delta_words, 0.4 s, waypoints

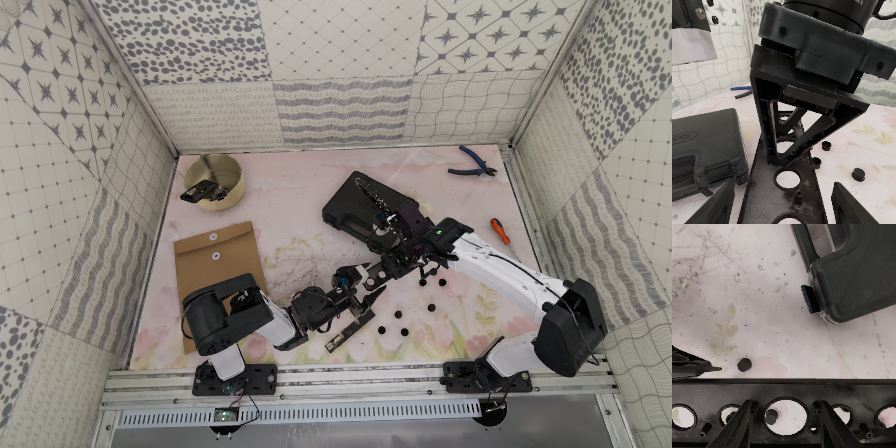R 123 841 384, -27 94 23, 82 10 57, 46. L 70 845 345, 82 6 56, 56 5 -83, 67. Camera 977, -2 86 51, 100 2 0

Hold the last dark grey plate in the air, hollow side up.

R right 0 tipaway 0 close 4 L left 1 down 1 tipaway 0 close 40
